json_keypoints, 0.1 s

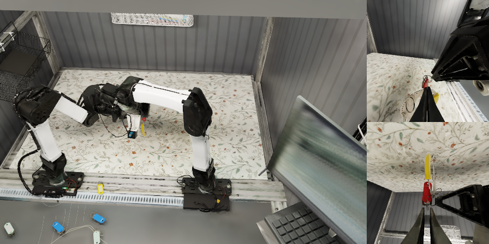R 207 -31 219, 60 -9 -80, 12 99 -2, 11. L 227 -3 192, -11 -99 -1, -98 11 19, 2. Camera -612 -248 1045, 68 4 -73, 6 -100 0
{"right": {"points": [135.3, -19.8, 314.9, 205.1, -46.2, 219.6, 209.0, -14.9, 219.0]}, "left": {"points": [240.6, 116.2, 193.6, 216.6, -1.9, 194.2, 237.6, -4.2, 190.1]}}

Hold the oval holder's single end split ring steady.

{"right": {"points": [135.3, -19.8, 314.8, 205.0, -46.6, 219.5, 209.0, -14.6, 218.9]}, "left": {"points": [237.7, 116.9, 197.8, 214.7, -1.3, 199.7, 233.1, -3.3, 192.2]}}
